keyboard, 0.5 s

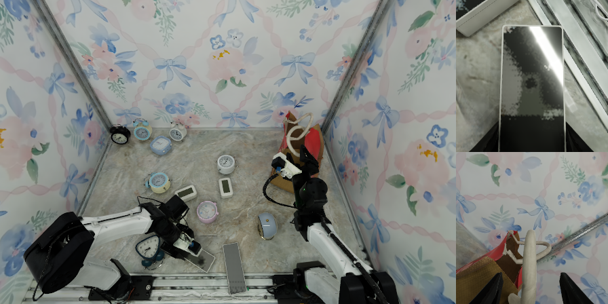R 241 593 480, 0 -13 99, 55 -83 -10, 60. L -141 858 230, 44 86 -25, -49 0 -87, 58. Camera 877, 1 78 63, 100 -1 0

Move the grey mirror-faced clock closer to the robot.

R> f2 x4 L> d1 x9
